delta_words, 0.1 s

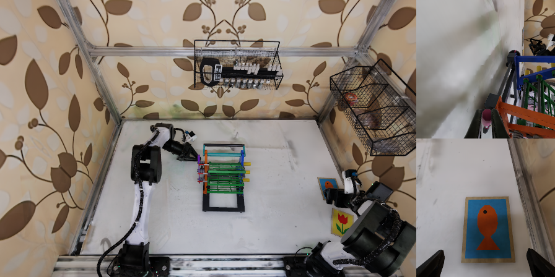R 536 842 397, 5 72 69, 100 2 -8, 93. L -54 860 581, 87 46 -20, 41 -88 -25, 11. Camera 898, 0 77 63, 100 0 0

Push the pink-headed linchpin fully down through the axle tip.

R close 1 L near 3 tipaway 1 close 11
